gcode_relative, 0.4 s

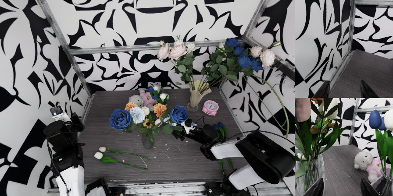R 283 -52 200, 48 87 5, 86 -49 13, 50. L 279 436 325, 88 41 -23, 43 -91 0, 41. Camera -75 68 824, 67 0 -74, -4 -100 -3

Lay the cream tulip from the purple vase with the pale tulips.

T1 G91 G1 X66.5 Y-9.8 Z54.2 A-0.8 B-5.6 C-6.0 S50.9
T2 G91 G1 X0.0 Y0.0 Z0.0 A0.0 B0.0 C0.0 S40.2
